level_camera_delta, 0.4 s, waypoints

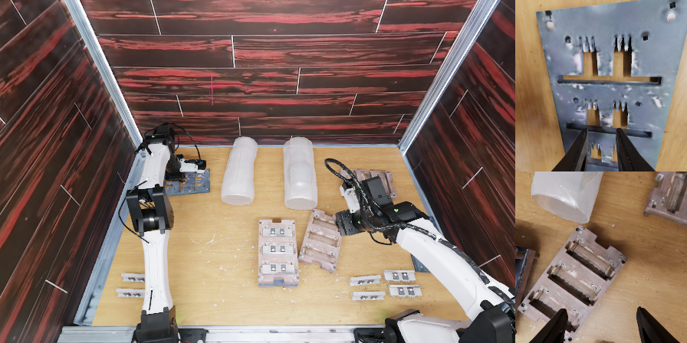R 266 735 405, -12 88 46, 97 -1 26, 62. L -301 848 660, 8 98 20, 11 19 -98, 23. Camera 890, 0 78 63, 100 1 0

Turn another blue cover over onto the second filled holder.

R500500500500500500499 L499510498499500500499
